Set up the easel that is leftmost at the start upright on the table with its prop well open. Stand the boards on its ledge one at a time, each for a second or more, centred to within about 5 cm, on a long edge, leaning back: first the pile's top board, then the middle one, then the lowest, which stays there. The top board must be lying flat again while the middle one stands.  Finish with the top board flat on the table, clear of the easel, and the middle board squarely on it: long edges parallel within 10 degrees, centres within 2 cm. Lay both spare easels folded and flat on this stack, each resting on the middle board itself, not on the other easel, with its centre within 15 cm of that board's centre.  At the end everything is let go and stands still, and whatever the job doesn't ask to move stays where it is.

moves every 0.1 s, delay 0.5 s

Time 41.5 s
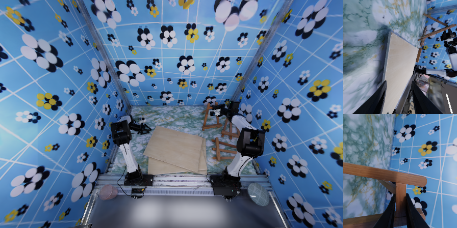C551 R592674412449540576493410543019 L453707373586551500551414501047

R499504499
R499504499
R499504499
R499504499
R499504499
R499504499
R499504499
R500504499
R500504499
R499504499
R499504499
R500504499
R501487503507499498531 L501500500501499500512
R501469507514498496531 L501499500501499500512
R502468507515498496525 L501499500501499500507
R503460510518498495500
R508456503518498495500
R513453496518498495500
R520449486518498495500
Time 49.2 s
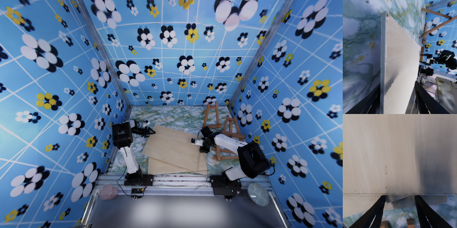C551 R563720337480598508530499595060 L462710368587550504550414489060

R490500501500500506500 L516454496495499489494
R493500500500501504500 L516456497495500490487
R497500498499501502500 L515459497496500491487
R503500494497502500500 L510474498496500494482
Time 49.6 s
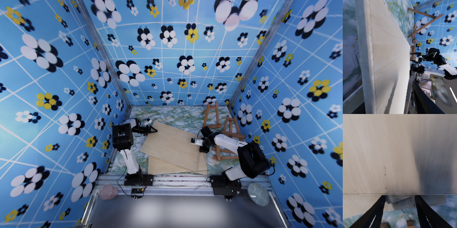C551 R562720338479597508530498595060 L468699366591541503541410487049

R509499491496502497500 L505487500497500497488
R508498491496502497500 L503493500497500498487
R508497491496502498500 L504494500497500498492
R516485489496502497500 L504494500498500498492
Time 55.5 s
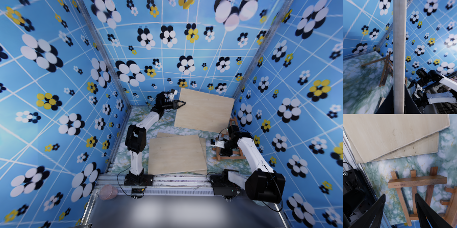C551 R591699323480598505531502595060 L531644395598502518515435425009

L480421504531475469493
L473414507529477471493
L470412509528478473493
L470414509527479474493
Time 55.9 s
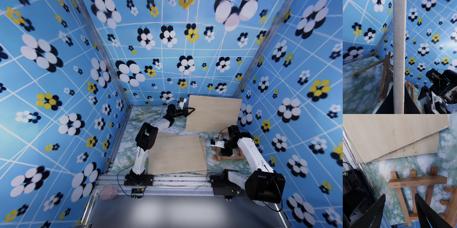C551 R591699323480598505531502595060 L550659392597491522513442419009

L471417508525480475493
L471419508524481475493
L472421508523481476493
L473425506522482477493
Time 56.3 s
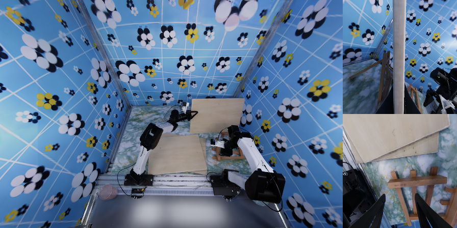C551 R591699323480598505531502595060 L554663390595484526513446417009

L474430505520484479493
L476434503518486480493
L479439501516489482493
L481445498515491484493
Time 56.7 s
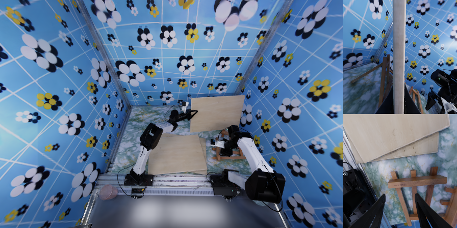C551 R591699323480598505531502595060 L554660391594480528515449415009

L484452496513493486493
L487463495511495489493
L491476496508497492493
L495489497505498495493
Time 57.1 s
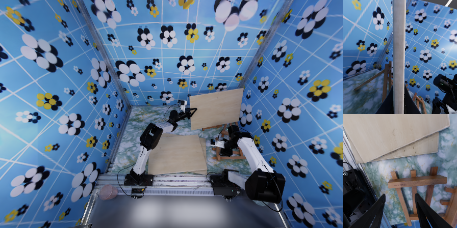C551 R591699323480598505531502595060 L552655393590473533518454413009

L498499498502500498493
L500504500
L501507501
L502508501
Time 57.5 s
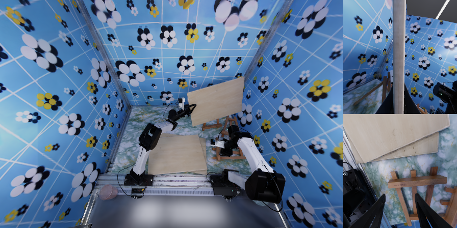C551 R591699323480598505531502595060 L548644393585461536519460410009

L502508502
L502508501
L502508501
L502508501
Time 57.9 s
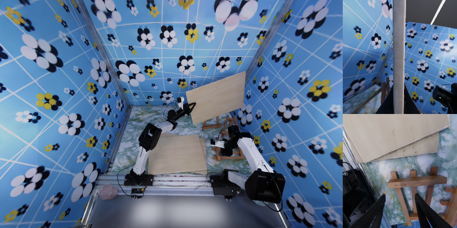C551 R591699323480598505531502595060 L547640392583456535519463409009

L502508501
L505522507496502504493
L507535512493504507493
L511548517490505509493
L514560521488506511493
L516564522486507512493
L516560519487507512493
L514549515489506511493
L509536513493505507493
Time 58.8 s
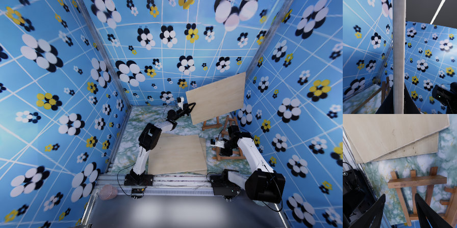C551 R591699324480598505531502595060 L547642393584457534518463409009

L505526512496503504493
L504522509498502502493
L503523505498502502493
L504522502498502502493
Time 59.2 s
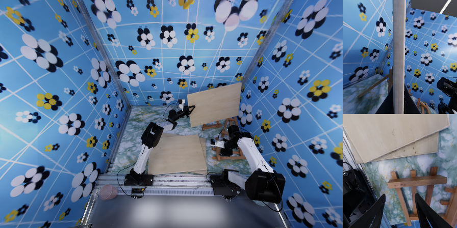C551 R591699324480598505531502595060 L549656399589469534518455412009

L505521499498502502493
L505520498
L504521497
L504524496
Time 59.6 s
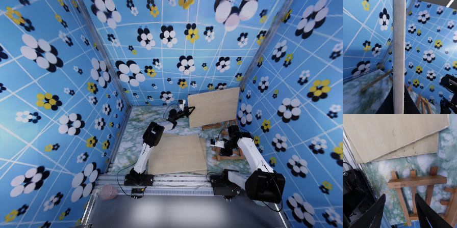C551 R591699324480598505531502595060 L550662402590473533518453413009

L505526496
L505526496
L504526497497501502493
L504525498497501502493
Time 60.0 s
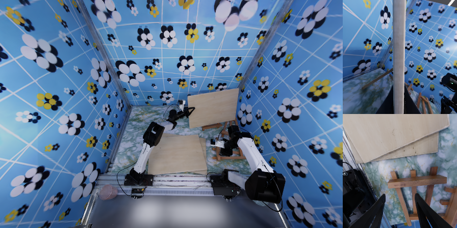C551 R591699324480598505531502595060 L550664402591474533518453414009

L504524498497501502493
L504524498497501502493
L504523498497501502493
L503521499497501502493
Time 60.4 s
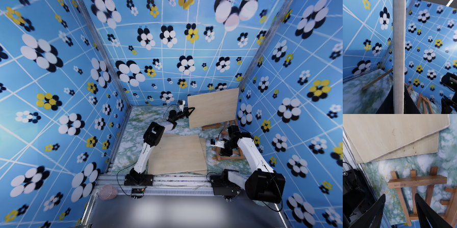C551 R591699324480598505531502595060 L550664402590473533517454413009

L503517500497501502493
L502511500497500502493
L501506501
L500506501
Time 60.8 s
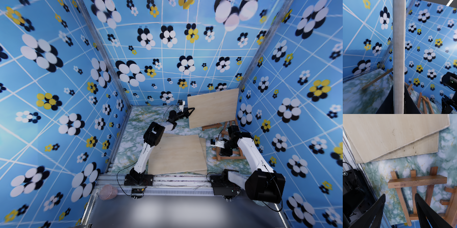C551 R591699324480598505531502595060 L550665402590472533517454413009

L501505501
L501505501
L501505501
L501505501
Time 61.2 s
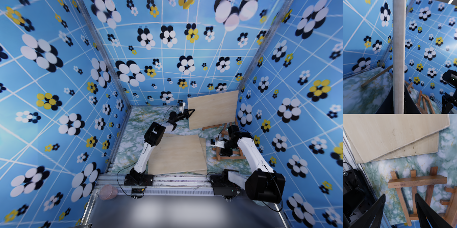C551 R591699324480598505531502595060 L550669401591473532517453413009

L501505501
L501505501
L501505501
L501505501
L501505501
L501505501
L501505501
L501505501
L501505501
L500504501
L498502503499500501540
L496500504500499501540
L497500503500500501536
L499500500501501501509
L500502497501502501505
L500504495
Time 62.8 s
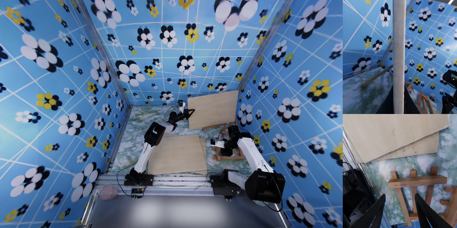C551 R591699324480598505531502595060 L550669401591473533517453414013

L499507493502502500500
L499508490502502499500
L498508488504502498500
L498510487504502498500
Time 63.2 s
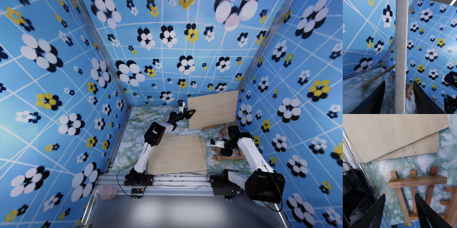C551 R591699324480598505531502595060 L550669402590473535519452414054

L500510487504503498500
L501511487503503499500
L502511489502503499500
L502513491501503500500
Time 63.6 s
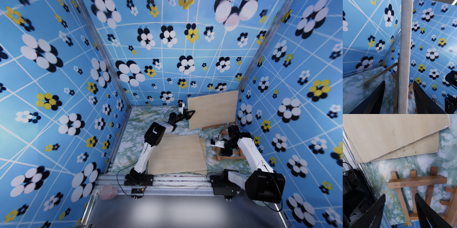C551 R591699324480598505531502595060 L549671402589473536520451415054

L502511493501503500500
L502511494501503500500
L503511495501503501500
L503512496500503501500
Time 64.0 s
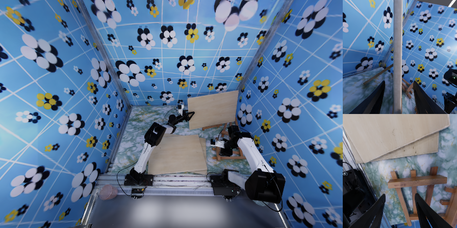C551 R591699324480598505531502595060 L548672399588471536520453414054

L504513496500503502500
L504513496500504502500
L504513496499503502500
L503513497499503502500
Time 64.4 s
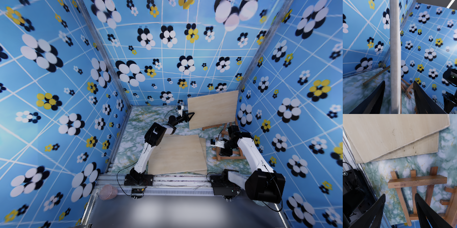C551 R591699324480598505531502595060 L548672398588469536519454413054

L503512498
L502509499
L501504499
hold
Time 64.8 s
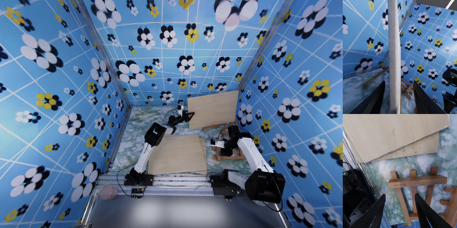C551 R591699324480598505531502595060 L548672398588468536519454413054

L500497500
L499497501
L499498501
L499498501
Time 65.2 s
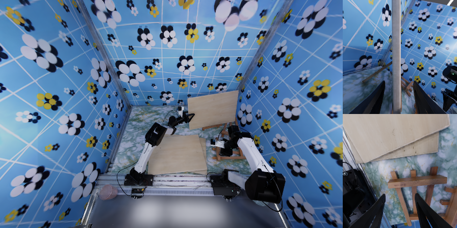C551 R591699324480598505531502595060 L548675397589470534518453413054

L499497501
L500497501
L500498501
L499498501
L500498501
L500498501
L500498501
L500498501
L500498501
L499497501501500499460
L500497501501500499460
L500498500501500499463
L500499500500500499484
L499500500500500500493
L499500499500500500493
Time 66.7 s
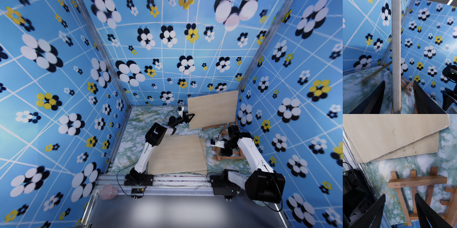C551 R591699324480598505531502595060 L549675397589470534518454413046

L498485496504499496493
L496470493507499493493
L493456491511498490493
L491442488515498487493
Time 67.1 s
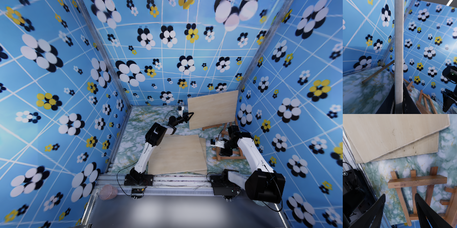C551 R591699324480598505531502595060 L549675397589470534518454413009

L492429482514498487493
L492430482514498487493
L492431483514498488493
L492431483515498488493
L492418478515498488493
L491418478515498487493
L491420479515498487493
L491423482516498487493
L488426484516498487493
L487427485516497487493
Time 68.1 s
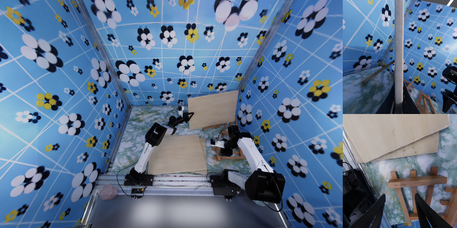C551 R591699324480598505531502595060 L549674397589470535518453413009

L487427485517497486493
L487429486517497486493
L477425492511500486493
L466424498505502487493
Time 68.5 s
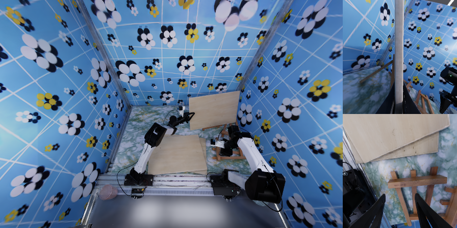C551 R591699324480598505531502595060 L550672395589471534518452414009

L458432504499505489493
L452447511493507492493
L455466514489508495493
L459482515484510497493
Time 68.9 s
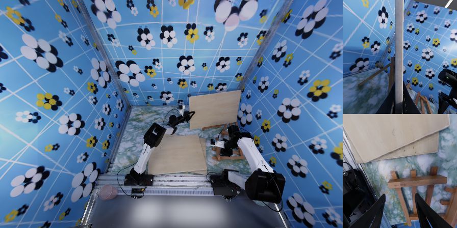C551 R591699324480598505531502595060 L550667394589469534517454413009

L464489513480511499493
L468489510481511499493
L466484507480511499493
L462480506481511498493
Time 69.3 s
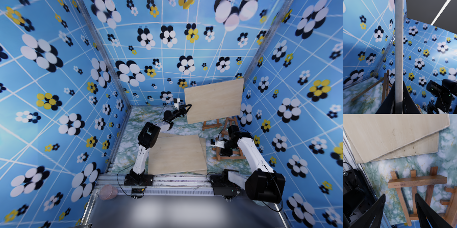C551 R591699324480598505531502595060 L538646396586459531510453412009

L464481505482509498493
L462483507480508498493
L461486509478507499493
L465490509479506500493
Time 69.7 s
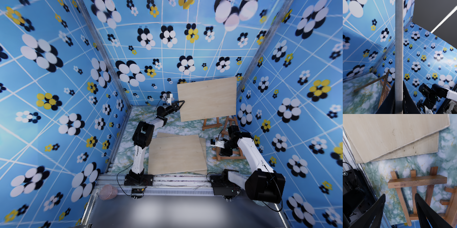C551 R591699324480598505531502595060 L526643401588464531503439421009

L462493511477505500493
L460495513476504501493
L464497513477503501493
L461501514476502502493
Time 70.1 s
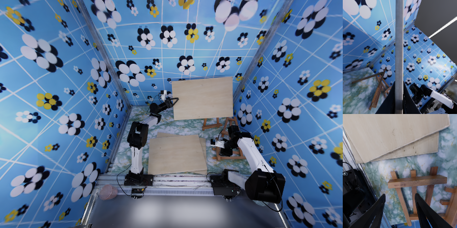C551 R591699323480598505531502595060 L514637403590468529497428431009

L460506515474501502493
L461510515474501503493
L460517517474500504493
L460523518475499505493
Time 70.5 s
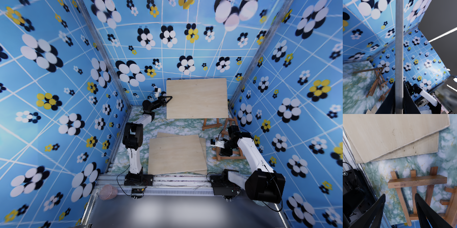C551 R591699323480598505531502595060 L502634404592475530496418443009

L460528518475498505493
L463536517477498506493
L465542516479499507493
L471543513482500507493
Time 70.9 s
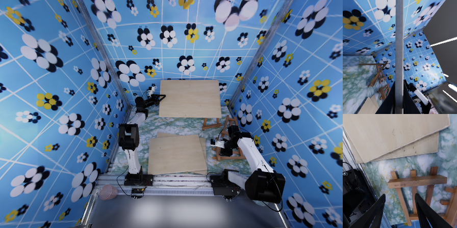C551 R591699323480598505531502595060 L490634407593483532499410456009

L474549510483502507493
L476558509482504506493
L479560507481505505493
L483569509480506503493
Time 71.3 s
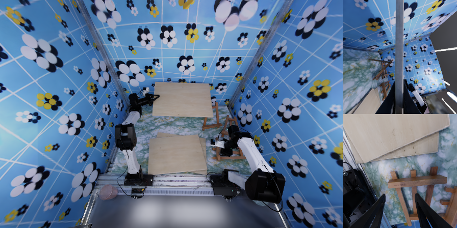C551 R591699323480598505531502595060 L477638411593494537506405469009

L486576508478508501493
L490576506478510499493
L499573507478511498493
L508568507480512496493
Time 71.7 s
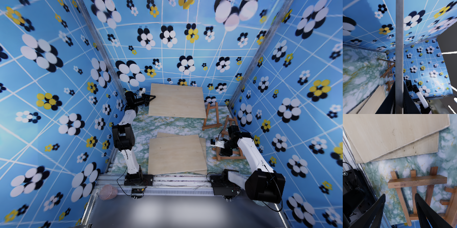C551 R591699323480598505531502595060 L469643414591503541516405473009

L515564507481512494493
L514550500483512493493
L520550497483513492493
L522550496484513492493
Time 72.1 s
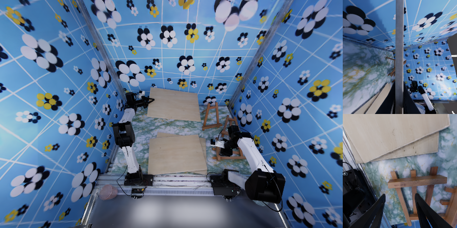C551 R591699323480598505531502595060 L465657420590513541523405481009

L522550497485513492493
L519548495485513492493
L511546493486510494493
L504542490486508496493
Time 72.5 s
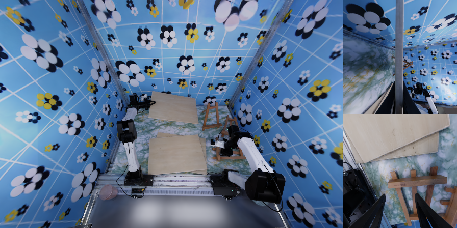C551 R591699323480598505531502595060 L465669426590518540526404486009

L502534487487508495493
L501532488487507495493
L501532487487507494493
L501533487486507494493
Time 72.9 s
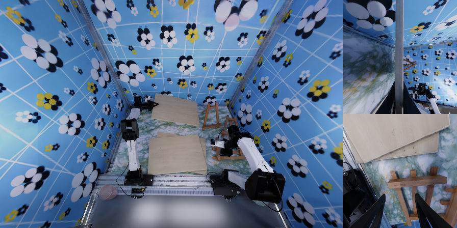C551 R591699323480598505531502595060 L471679429591521536527404489009

L501533487486507493493
L502532487486506493493
L501531487487506493493
L501533488487505494493
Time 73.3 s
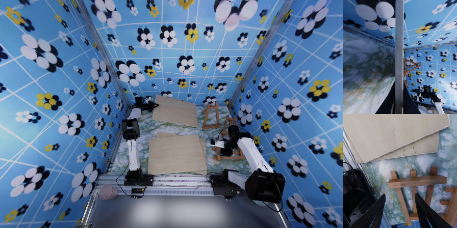C551 R591699323480598505531502595060 L471684431588526539532406490009

L501533488487505494493
L501533488488506494493
L501532488488506494493
L501531488489506494493
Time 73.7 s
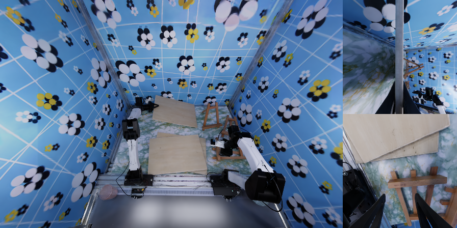C551 R591699323480598505531502595060 L470686431587529540535407492009

L501531489489506493493
L502530489490507493493
L502528489491507493493
L504522488493507494493
